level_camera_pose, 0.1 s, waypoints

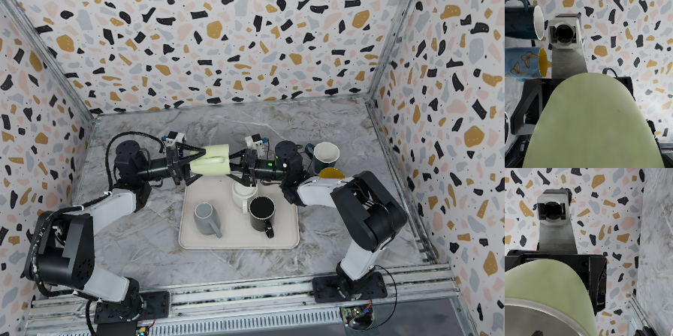R -93 728 478, -99 5 15, 5 100 0, 54. L -151 694 474, 98 1 21, 1 -100 2, 76. Camera 943, -2 84 54, 100 2 0
R477682370401505515505600500054 L462673369598501521501400502076

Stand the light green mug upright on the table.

R476683371402506517505600499054 L462674369598501520500400502035
